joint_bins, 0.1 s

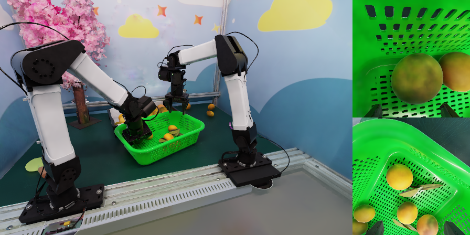R joints 32 108 95 -75 1 67, 308 -121 137, 3 -1 -100, -58 -81 0, 63. L joints -52 93 46 -21 -21 -69, 247 79 36, 49 -6 -87, 29 -93 23, 64. Camera -402 90 432, 88 -26 -40, -28 -96 0

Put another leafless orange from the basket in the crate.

120 128 128 129 128 116 172 132 130 129 130 130 132 174
